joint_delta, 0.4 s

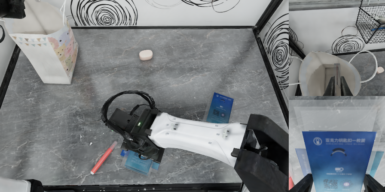R joints 62 108 70 -50 0 81, 160 -5 38, 2 4 -100, -34 -94 -4, 79. L joints 4 91 97 -32 8 5, 479 322 376, 90 -7 -44, -9 -100 0, 10. Camera 3 1 721, 47 -1 -88, 0 -100 1

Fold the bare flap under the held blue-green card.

R504508501500489514486 L498574546484452477490
